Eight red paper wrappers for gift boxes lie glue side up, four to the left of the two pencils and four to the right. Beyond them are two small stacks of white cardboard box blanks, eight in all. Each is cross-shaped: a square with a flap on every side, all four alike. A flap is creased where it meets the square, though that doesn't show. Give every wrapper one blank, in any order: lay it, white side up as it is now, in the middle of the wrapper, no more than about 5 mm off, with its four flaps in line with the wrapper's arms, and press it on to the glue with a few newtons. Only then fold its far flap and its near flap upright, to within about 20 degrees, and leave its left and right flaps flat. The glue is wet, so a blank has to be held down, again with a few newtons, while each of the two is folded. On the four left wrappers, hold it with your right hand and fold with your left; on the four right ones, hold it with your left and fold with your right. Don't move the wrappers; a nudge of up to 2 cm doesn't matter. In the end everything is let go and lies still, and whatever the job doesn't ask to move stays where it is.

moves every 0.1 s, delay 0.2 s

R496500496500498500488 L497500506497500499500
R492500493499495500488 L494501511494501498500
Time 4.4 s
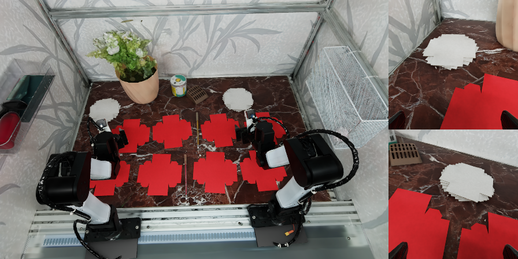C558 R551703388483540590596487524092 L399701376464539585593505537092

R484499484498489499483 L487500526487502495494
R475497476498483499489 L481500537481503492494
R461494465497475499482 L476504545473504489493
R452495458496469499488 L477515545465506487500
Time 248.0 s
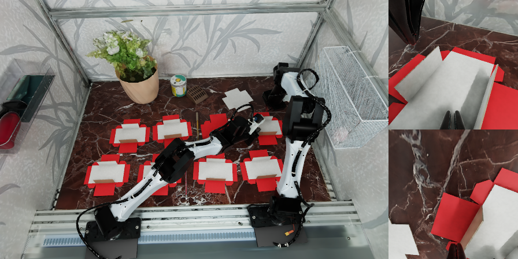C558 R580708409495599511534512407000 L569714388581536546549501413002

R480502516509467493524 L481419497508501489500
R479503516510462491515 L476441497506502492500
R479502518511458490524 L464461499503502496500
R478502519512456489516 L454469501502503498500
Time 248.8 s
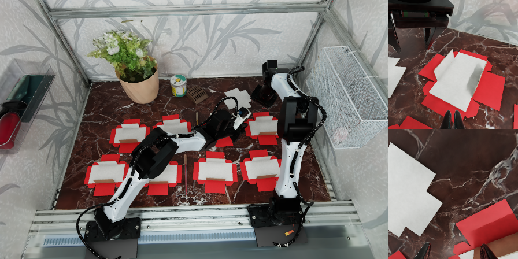C558 R569707417495597525585517451052 L548701384581539545549499413002

R476510520513454489513 L415472492504508503500
R476514519512455490505 L412479490502509505500
R477516518511459492500 L414485488501510506500
R477519517510462493500 L417490486500511507500
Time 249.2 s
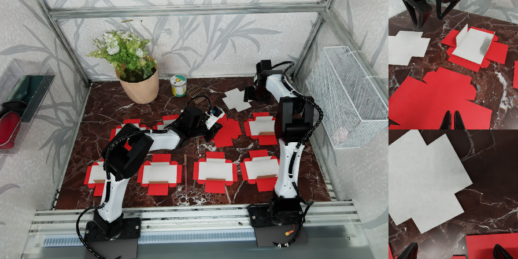C558 R564707422494594533599509494074 L519700382578546542548498412002

R478525513507468495500 L433492485500512506500
R480530511505472496500 L446493484500512505500
R483532508503479498500 L471490486501511503500
R487533504501485500500 L488488487502509501500
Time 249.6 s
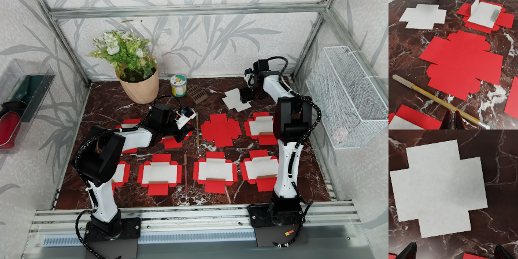C558 R559707426490591540596499527075 L490701380575554538547498412002

R489529502500490502500 L500485490503508499500
R490526502499493503500 L503483494504506498500
R490524502499495503500 L504481496504505497500
R491524501498496503500 L504481497504504497500
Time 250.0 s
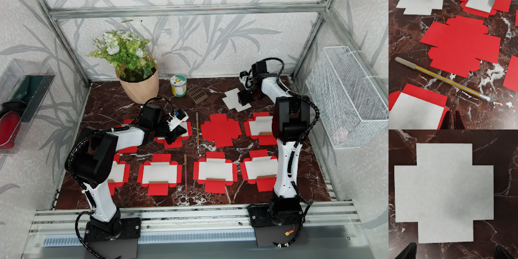C558 R558709427488591540592495538075 L484703378575558533543497410002

R491523501498496503500 L503481498504504497500
R491523501498497503500 L503483499504503498500
R492521500498497503500 L503488499503502498500
R494513499499498502500 L502494500
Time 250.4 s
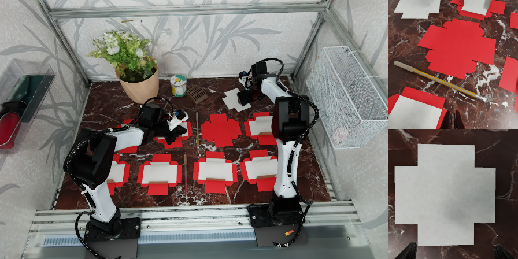C558 R558711428487591540592495540075 L484701377576556532540498408002

R496503500 L500498501
R499497502
R500497502
R501497500
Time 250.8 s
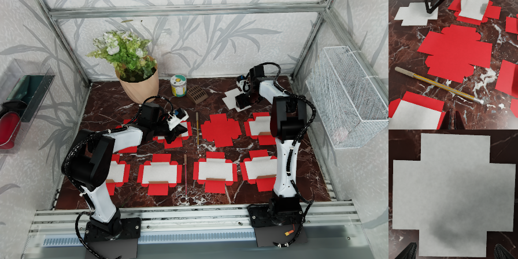C558 R556716427484591538591498542075 L485698377578554532539499408002

R501498500
R501498500
R501498500
R501498500
R501498500
R501498500
R501498500
R501498500
R501498500
R501498500
R501498500
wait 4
R501500499500500500511
R500502499499500500511
R500507498498500500506
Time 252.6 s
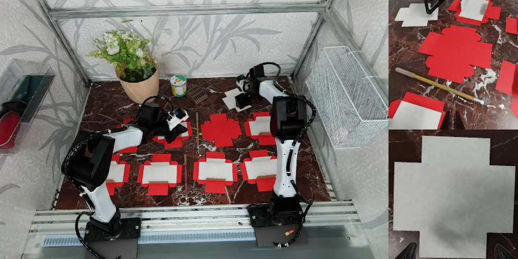C558 R556716428484591539591498542077 L485698377578554532539499408002

R500511498
R501513498497500500500
R501516497497500500500
R500518497496500500500
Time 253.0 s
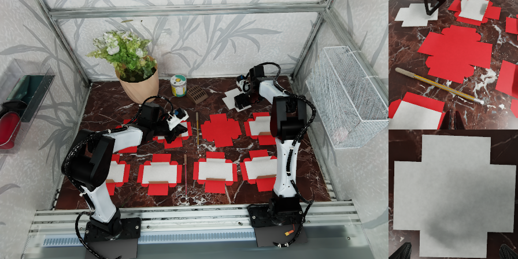C558 R556716427484591538591498542085 L485698377578554532539499408002

R500519497496500500500
R500520497496500500500
R500519497496500500500
R500517497496500500500
R500515497497500500500
R500515497497500500500
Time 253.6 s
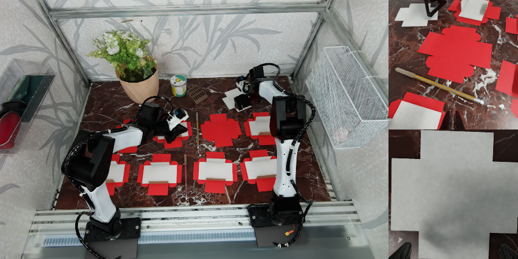C558 R556718427484591537591499542085 L485698377578554532539499408002

R500514498
R500514498
R501513498
R500508499
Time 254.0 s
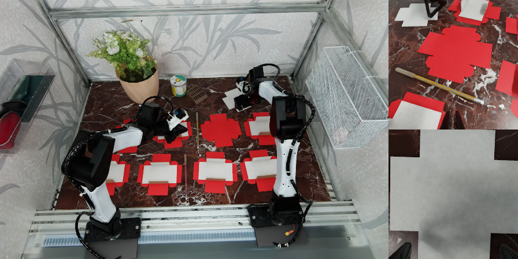C558 R556719427484592536591499542085 L485698377578554532539499408002

R500502500
hold
hold
R500499501500500500490
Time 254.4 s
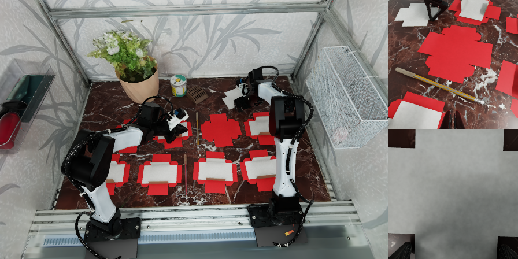C558 R556722426484593534591500542085 L485698377578554532539500408002

R500499501500500500490
R500499501500500500493
hold
hold
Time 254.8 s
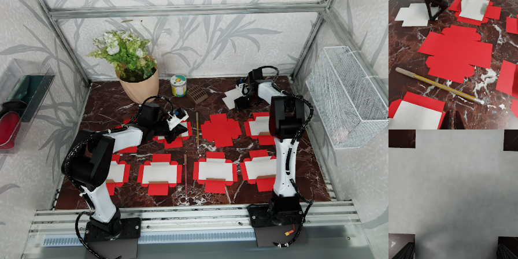C558 R556722426484593534591500542079 L485698377578554532539500408002

hold
R500499501500500500506
hold
R500493500
R500488500
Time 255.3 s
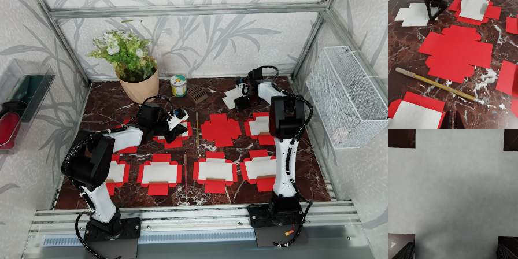C558 R556722426484593534591500542079 L485698377578554532539500408002

R500475500501500500500
R500464500
R498455496502501501500
R495448493503501501500
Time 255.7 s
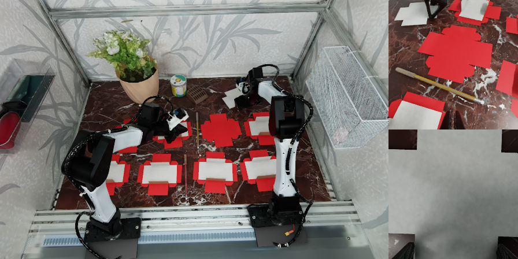C558 R556720426484593533591500542079 L485698377578554532539500408002

R488450479503504501500
R480452470503506501500
R470465455502510500500
R465479446501512500500
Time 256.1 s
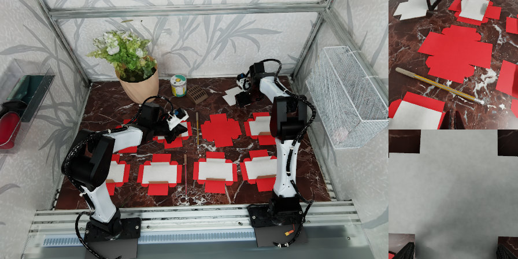C558 R554711423485593533591501541079 L485698377578554532539500408002

R464490441500515500500
R465492442502517500500
R467490447504519500500
R468488450505520501500
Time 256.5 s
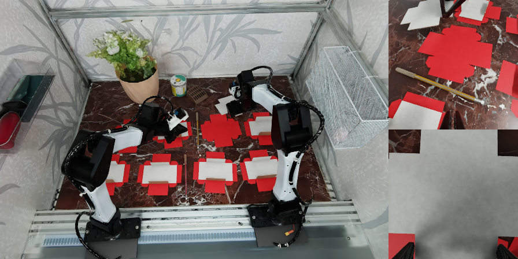C558 R542708403488595529594501535079 L485698377578554532539500408002

R472490457506519501500
R477494462505519501500
R487501474505516501500
R494506485505514501500
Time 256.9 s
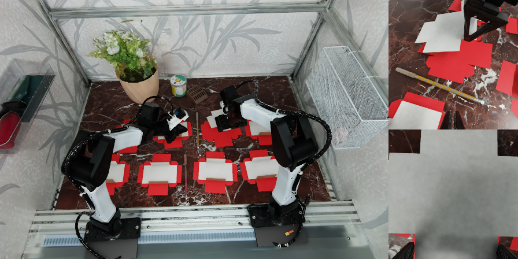C558 R530708385493596529597500524079 L485698377578554532539500408002

R501507495505511501500
R503505502506508501500
R504500505506506501500
R504499504505504500500
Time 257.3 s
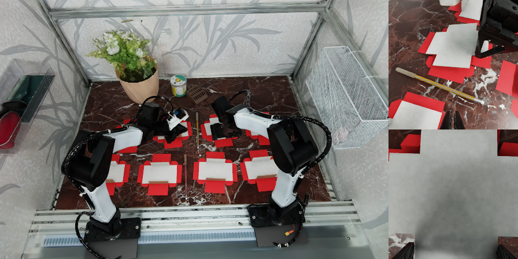C558 R526712378496596529599500516079 L485698377578554532539500408002

R504498503504503500500
R504498502504503500500
R505498501503503499500
R505498500503503499500
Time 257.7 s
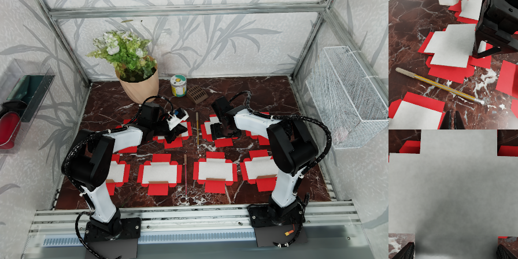C558 R526712379495595531599501514079 L485698377578554532539500408002

R504497501503502499500
R502495501
R501494502
R499493502
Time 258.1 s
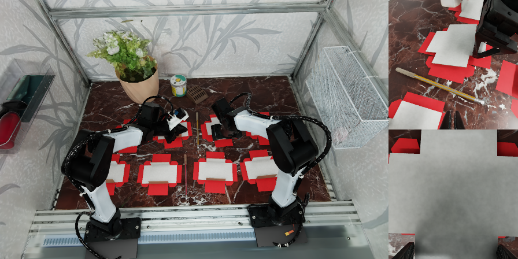C558 R527714378497595532599499512079 L485698377578554532539500408002

R499496501
hold
hold
hold
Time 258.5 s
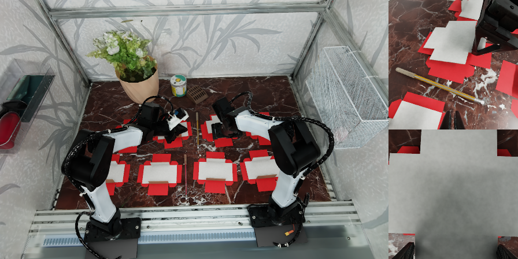C558 R527712379497594534599499511079 L485698377578554532539500408002

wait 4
R499504498499500500500
R498506498498500501500
R498510498
R499513500
R499515500
R499516500
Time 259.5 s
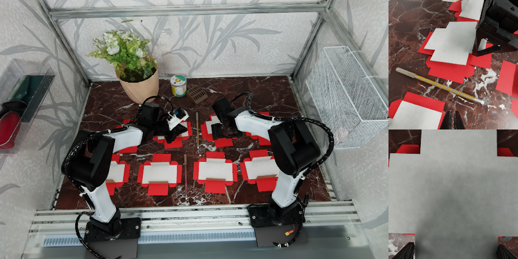C558 R527712379497594534599499511079 L485698377578554532539500408002

R500517496495500500500
R501518491491500499500
R501517492489500499500
R500515494488500499500
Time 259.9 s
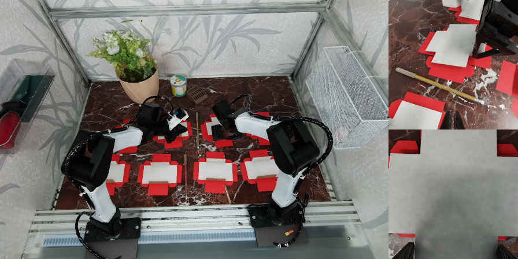C558 R527715378497594534599499511079 L485698377578554532539500408002

R498511500489500500500
R496508503490500501500
R498509504492500501500
R500510502493500501500
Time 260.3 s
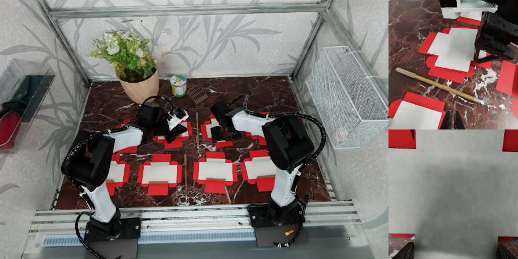C558 R527718377499596526599498512079 L485698377578554532539500408002

R501509500494500501500
R501507500495500500500
R501506500496500500500
R501506500496500500500
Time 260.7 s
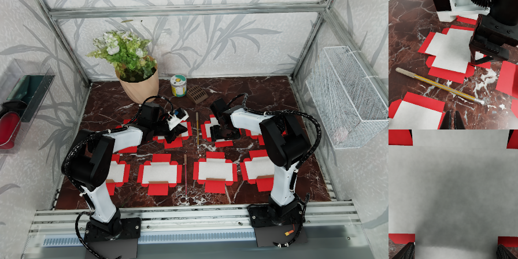C558 R526719378498597523599500511079 L485698377578554532539500408002

R501506500496500500500
R501505500
R501502500
hold
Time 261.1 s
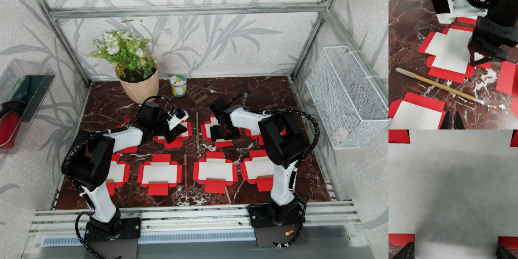C558 R526720378498598521599500511079 L485698377578554532539500408002

hold
hold
hold
R500501499500500500514
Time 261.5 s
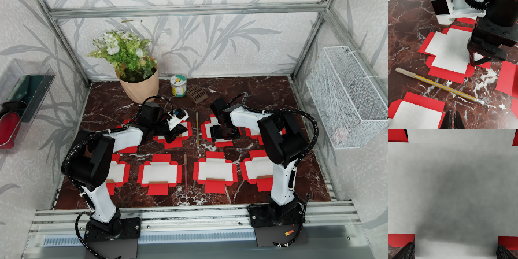C558 R527720378498598520599500511079 L485698377578554532539500408002

R500501499500500500513
R500501499500500500509
hold
hold
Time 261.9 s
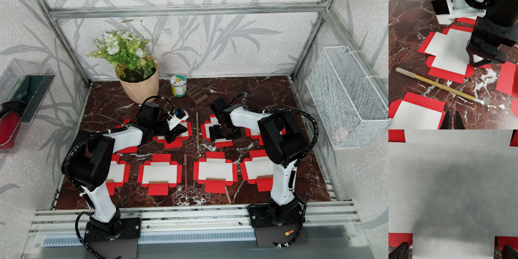C558 R527720378498598520599500511090 L485698377578554532539500408002

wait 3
R500492499
R500483499
R500474498 L506502502
R499465500 L512505505
R498466501502502502500 L525510511
R499471500502504502500 L536517514
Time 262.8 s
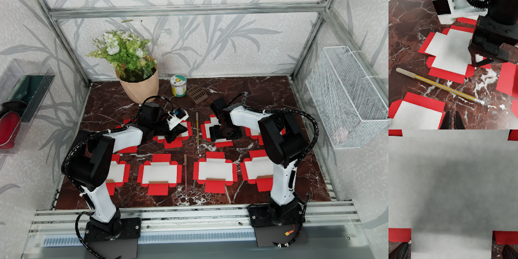C558 R527718377499598517599499511090 L485698377578554533539500408002

R502482495499513505480 L545525517
R504490491496522507480 L548528520497499501500
R506493488493535511466 L549526523
R509494486491544513476 L548525523
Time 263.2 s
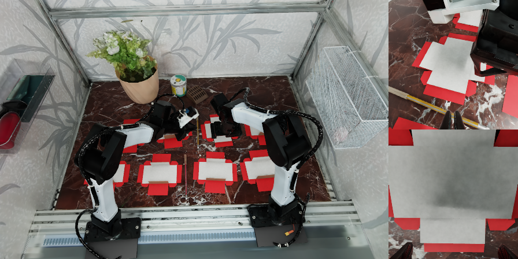C558 R527713377498599517600501506077 L497701381578554531537501407002

R511496483489550515464 L543524520499497500500
R511497480487553515476 L539525518498497501500
R508499480488551515468 L529526514498497501500
R506501482489548514480 L522528512498497501500
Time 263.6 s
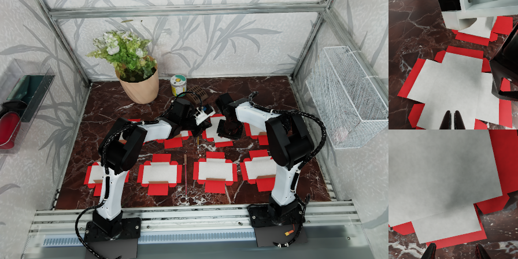C558 R530714374494599510594509467032 L514706388579553531536501407002

R503505486492538511485 L510531506497498502500
R501508492495530509500 L504534503497498502500
R498510500498519507500 L500532500497498502500
R497510506500511505500 L499530499498498501500
